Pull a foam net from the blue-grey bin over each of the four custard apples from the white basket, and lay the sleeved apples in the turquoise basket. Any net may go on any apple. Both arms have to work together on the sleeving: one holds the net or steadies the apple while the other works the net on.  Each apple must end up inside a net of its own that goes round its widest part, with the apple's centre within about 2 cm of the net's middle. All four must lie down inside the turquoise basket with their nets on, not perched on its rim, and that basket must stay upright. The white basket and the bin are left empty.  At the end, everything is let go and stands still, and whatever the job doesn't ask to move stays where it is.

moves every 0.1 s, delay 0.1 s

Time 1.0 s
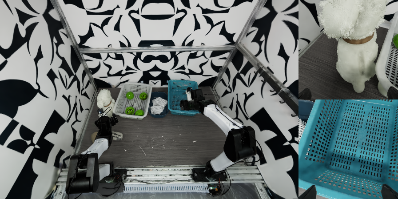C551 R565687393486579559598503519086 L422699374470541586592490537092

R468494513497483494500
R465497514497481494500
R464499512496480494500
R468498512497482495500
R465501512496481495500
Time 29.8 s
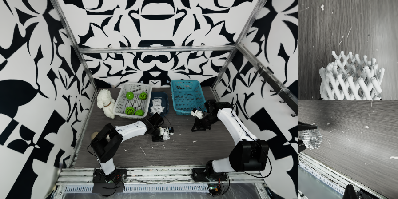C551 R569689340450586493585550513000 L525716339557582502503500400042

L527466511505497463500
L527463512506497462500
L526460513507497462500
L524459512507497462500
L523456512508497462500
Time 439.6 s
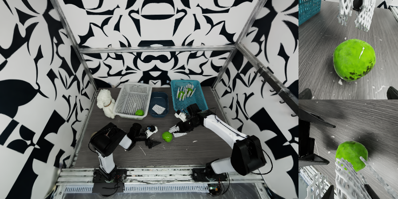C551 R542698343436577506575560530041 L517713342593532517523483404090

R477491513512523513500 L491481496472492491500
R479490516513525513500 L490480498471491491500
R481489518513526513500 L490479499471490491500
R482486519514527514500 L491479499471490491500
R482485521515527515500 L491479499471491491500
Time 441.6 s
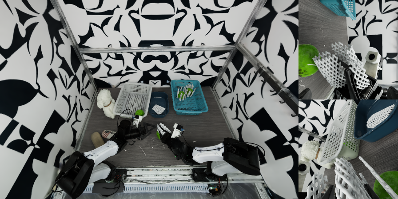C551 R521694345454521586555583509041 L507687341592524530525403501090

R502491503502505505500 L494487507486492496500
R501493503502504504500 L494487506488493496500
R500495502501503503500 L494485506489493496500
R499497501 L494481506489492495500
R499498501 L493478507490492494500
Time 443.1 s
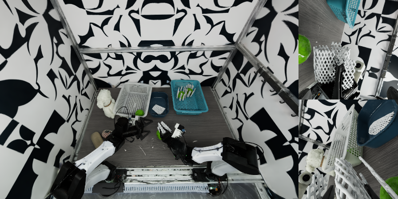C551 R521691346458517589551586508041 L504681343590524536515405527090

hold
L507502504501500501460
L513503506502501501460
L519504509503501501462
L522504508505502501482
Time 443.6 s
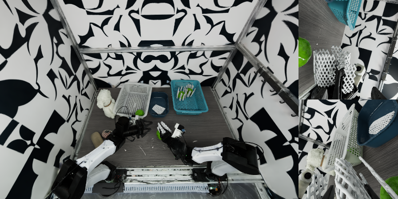C551 R521691346457517589551586508041 L507683346589527536517406528039

L522501508506502500491
L520498508506501500500
L515496506506501500500
L513496505505501499500
L511498504505501499500
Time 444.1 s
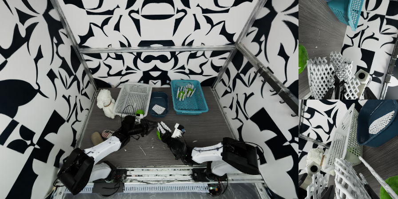C551 R521692346457517589551586508041 L512683348589527536518405526034

L512501503504501500500
L512501502503501500500
L513499502503501499500
L513500502503501499500
L510500501503501499500
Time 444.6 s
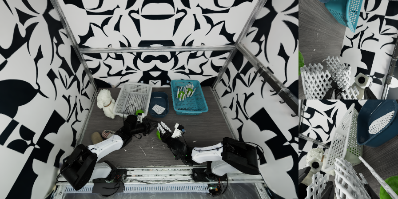C551 R521692346457518589551585508041 L515684350589526537518405524034

L507499500
L505498500
L505498499
L505499498
L505499498
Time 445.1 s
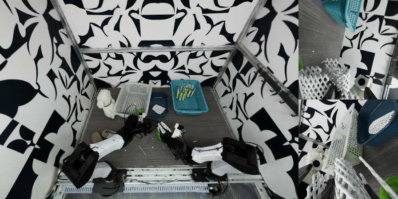C551 R521692346457518589551585508041 L516684350589526537518404523034

L504500499
L503500499
hold
hold
hold
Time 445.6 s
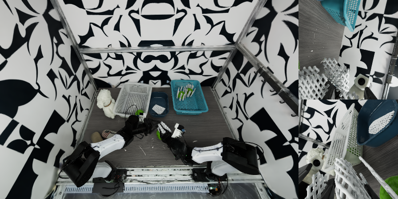C551 R521692346457518589551585508041 L517684350590525537517404522034

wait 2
L500501500500500500494
L500501500500500500494
L500501500500500500488
L500501500499500501488
L500501500499500501488
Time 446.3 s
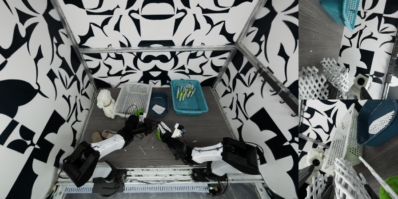C551 R521692346457518589551585508041 L517684350590524537517404522018

L500501500499500501489
L500501499499500501490
L500501499500500500494
L500500500500500500494
L500500500500501500494
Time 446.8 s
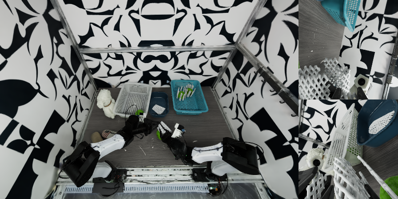C551 R521692346457518589551585508041 L517684350590525537518404522017

L500500500500501500504
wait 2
R502499496500500499493
R503499491500500500493
R506498488500500500495
R508497486
R509498484
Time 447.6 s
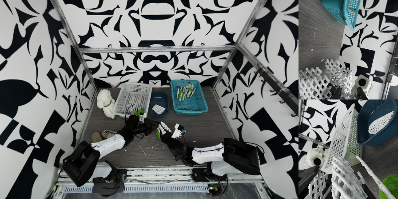C551 R522690344458517589552585508034 L518684349591525534518404522017

R510500482 L499500501
R511500481 L498501502
R512499479 L497502504500497501500
R513498477 L496502505500496501500
R513497475 L496502506500496501500
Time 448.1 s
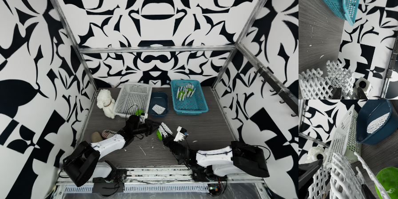C551 R525690338457518589553584509034 L518684348591524532518404522017

R513497477 L497501504500497501500
R514498481 L497502502
R513499485 L498501501
R511500490
R511501492 L500501497
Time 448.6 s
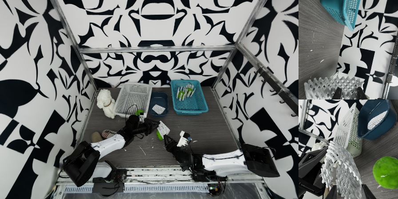C551 R527687331456517588552585510034 L517684350589526537518404523017

R511503493 L502499496
R512504492 L502498495
R512505491 L502498496
R513506491 L502497496
R512507494 L502497496
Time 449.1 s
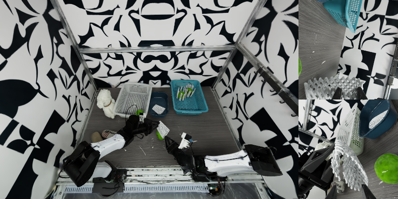C551 R528686327455516588550586510034 L517685350589526537519405523017

R512507497499503498500 L502497497
R510508499499502498500 L501498498
R509507499 L501498499
R507506499
R507506499
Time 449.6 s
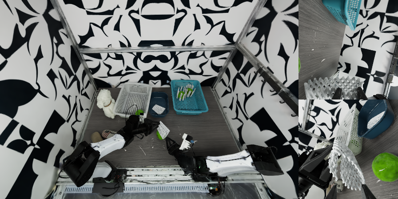C551 R529687327456517588551585509034 L517685349590526535519404523017

R506505499
R504504499
R502502500
hold
hold
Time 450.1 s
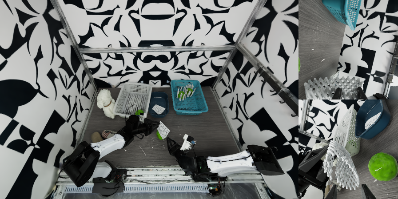C551 R530688327457518589552585508034 L517685349590526535519404523017

hold
hold
R510495500496495497478 L502500499508503502500
R520491499491490494478 L503500497514506504500
R528487498487486491488 L504501495520508506500
R528492497484483486500 L505504494522510507500
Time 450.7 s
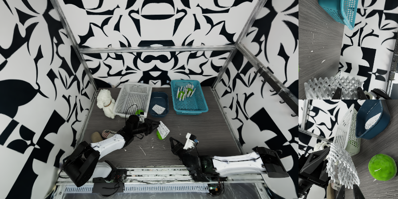C551 R538681328452521585549587506013 L518683349591523535522403509017

R525500493483479481500 L505507493523510508500
R525505490481476478500 L505509493523511509500
R520507488481474478500 L506513492523511510500
R514503487480472480500 L505514492523511511500
R500499489480469483500 L506514492523511511500
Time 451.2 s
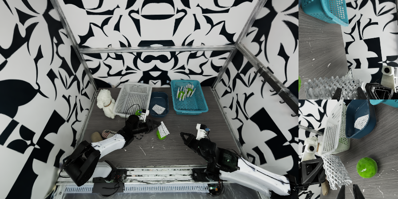C551 R552677332448547572564576496013 L519682348593521531529407477017

R490495493480468486500 L506513492523512511500
R477491499481467489500 L507513491523512510500
R472487504483467492500 L507512491523512510500
R471481508485469494500 L508511491523512510500
R474478512486472495500 L508510492523512510500
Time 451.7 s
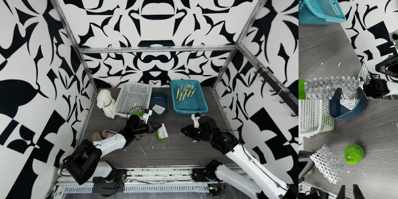C551 R547677339444573539578562495013 L520683346594523526533422447017

R477478513487474495500 L508510492523512510500
R478480513487475495500 L508510493523512511500
R479489507486477494500 L508511492523512511500
R480497502484478493500 L508512492522512511500
R482504494485481494500 L507514492519511511500
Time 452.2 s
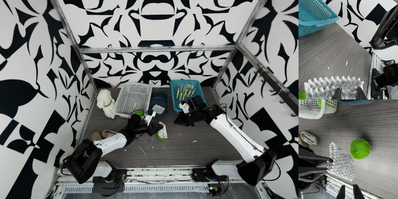C551 R538673348447584511585553505013 L522683344595524521532446422017

R485506489487483496500 L506514493516510510500
R486506485490486498500 L505513494512508508500
R488502488492488499500 L504513494509507507500
R489498492494491501500 L504512495505505506500
R491496495496494502500 L505512494509507507500
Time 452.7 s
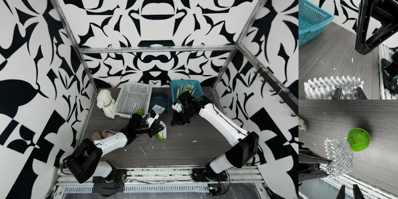C551 R535677346453588496588547510013 L523684343594527519529462412017

R493494495497496503500 L506511493513509508500
R494493496498496504500 L507512492517510510500
R494492497499497504500 L507513492519511511500
R493492498499497504500 L506514492520512511500
R493492498499497504500 L505515493521511512500
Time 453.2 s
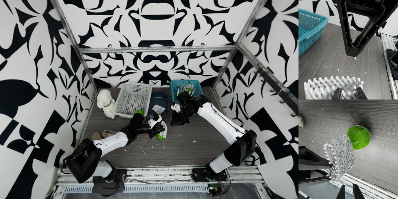C551 R535677345454588494588547510013 L525684342594530516521485403017

R494494498499497504500 L504515494514508510500
R496498498498498503500 L503514494507506507500
R498500498 L502513497502503505500
L501512499499501504500
L501512499498501504500
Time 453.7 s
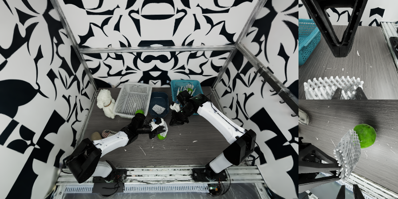C551 R533676344450586491586550512013 L526685340593533514515501401017

L501512498497500504500
L501510499497500503500
L501506499498500502500
L501503500
hold
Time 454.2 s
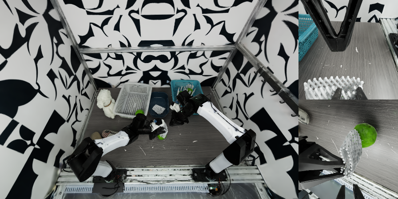C551 R533676344450586491586550512013 L526688340593536513514499401017

hold
hold
hold
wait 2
R497505504503496496500
R494510506505493492500
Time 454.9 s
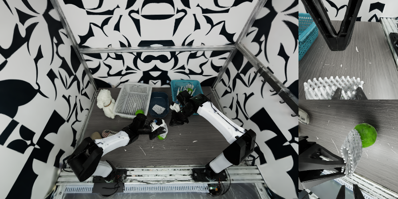C551 R533676344450586492586550512013 L526688340592536513514499401017

R494511507505493492500
R495514504505493491500
R498512504505494492500
R497511505506494492500
R497510505505495493500
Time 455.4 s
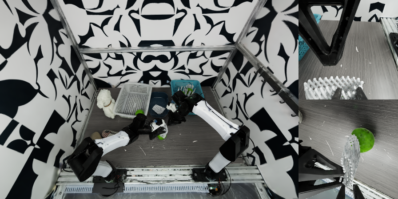C551 R530680346459591492588542522013 L526688340592536513514499401017

R497511504504496494500
R497511503503498496500
R497510503503498497500
R498509502502499498500
R499509501
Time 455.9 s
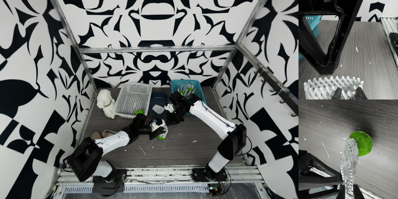C551 R529681347461592494588539526013 L526688340592536513514499401017

R500509500
R501509499
R501509498
R501509498
R501509498
R501506499
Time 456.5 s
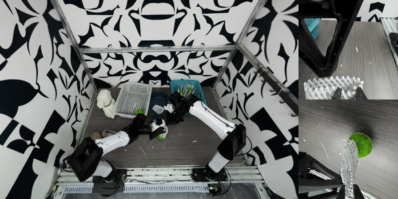C551 R529683347463593494589538526013 L526688340592536513514499401017

R501503500
hold
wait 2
R501501499
R501503500
R501504500
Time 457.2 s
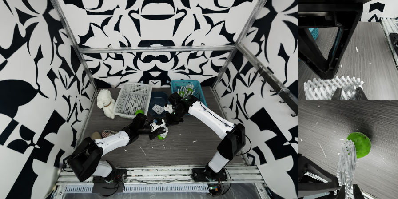C551 R529684347464593494589537526013 L526687340592536513514499401017

R500504501
R500504501
R500504502
R501505503
R502505504
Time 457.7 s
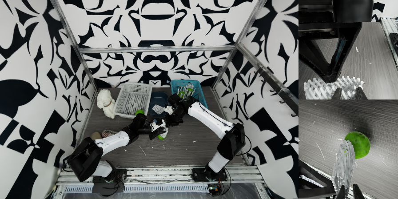C551 R529687347464593493589537526013 L526687340592536513514499401017

R505504505501500499500
R507503507502500498500
R510503509502500497500
R512504510501500496500
R514506511501501495500
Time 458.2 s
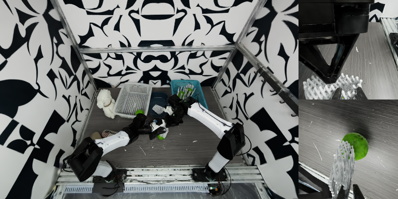C551 R530689348466594494590535528013 L526687340592536513514499401017

R514506510501501495500
R511503508501501496500
R509503506
R507506505
R507505504
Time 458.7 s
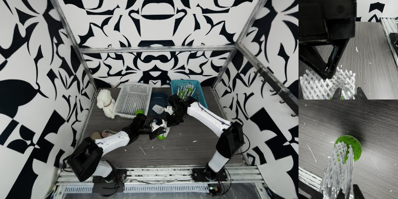C551 R532690349468595495590532529013 L526687340592536513514499401017

R506508504
R504509504
R504508504
R504505504
R505503503
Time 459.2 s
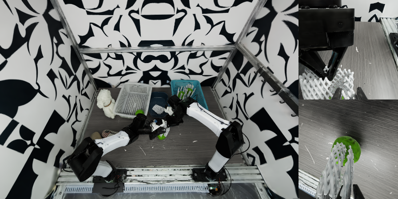C551 R532693350469595494590532529013 L526687340592536513514499401017

R505502503
R505502503
R505501503
R505501503
R504501502
R503501501
hold
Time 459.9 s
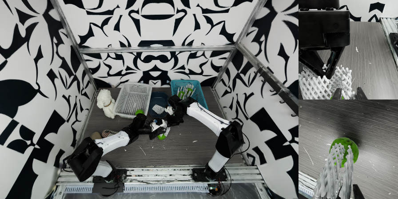C551 R533693351469595495591531528013 L526687340592536513514499401017

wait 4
R502498499
R503495499
R504493498
R505491497
R504491496
R504491495
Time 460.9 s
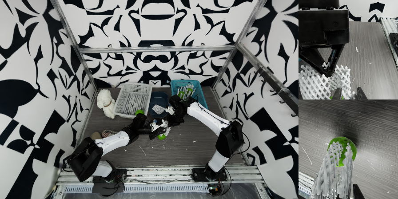C551 R534693351470595494591530527013 L526687340592536513514499401017

R503490495
R502490496
R499492497502499502500
R498494498503499503500
R497497499503499503500
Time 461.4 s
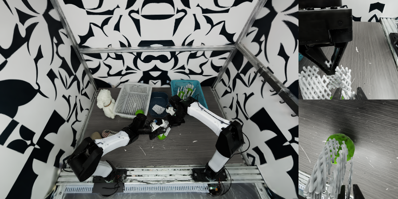C551 R535694349472596492592530526013 L526687340592536513514499401017

R496499499503499503500
R494495502504499503500
R494493503504500504500
R494492502504500504500
R494492502504499504500
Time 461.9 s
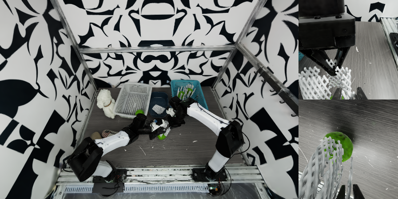C551 R536696349472596491592529526013 L526688340592536513514499401017

R494491502504500504500
R494491502504500504500
R494491502504500503500
R495492502503500503500
R497495502
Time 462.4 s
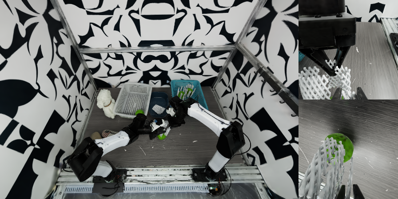C551 R535694349471595494592530527013 L526687340592536513514500401017

R497497501
R498498500
R498498500
R498498500
R498498500
R498498500
R498498500
R498498500
R499498500
R499498500
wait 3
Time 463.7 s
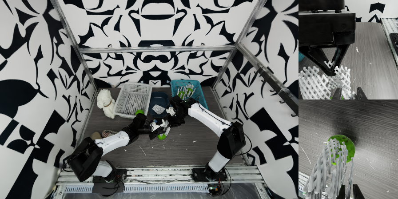C551 R535693350469595495591531527013 L526687340592536513514500401017

hold
hold
hold
R501501500500500499487
R501501500500500499487
R501501500500499500495
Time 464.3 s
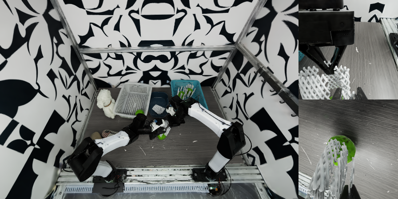C551 R535694350470595496592530526002 L527686340593535513513500401017

R499500498 L498505500
R499500498 L498505500
R499500498 L498505500
R499500498 L498505499
R499500498 L498505499
R499500498 L498505499
R499500498 L498505499
R500500498 L498505500
R499500498 L498504499
L499505499
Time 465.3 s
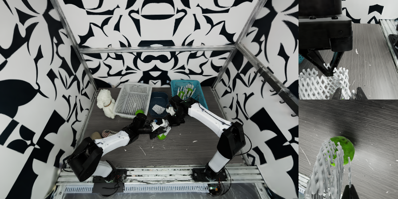C551 R535693350470595496592530527002 L527686340593534513513500401017

L499504499
L499505500
L498505500
L499505500
L499505499
L499505499
L499504500498499501540
L499505500498499501540
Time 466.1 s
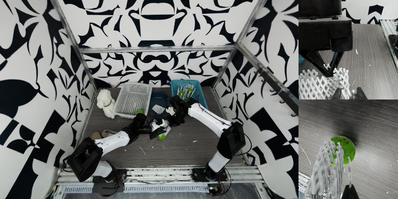C551 R534693349467594493590533528002 L526689339592537512514498401044

R503501502 L500500501500500500540
R505502504502503496499 L505486505504500496536
R505503504502503496499 L506481506506501495528
R506502504502503496499 L506481506506501495510
R505502504502502497499 L506481506505500495500
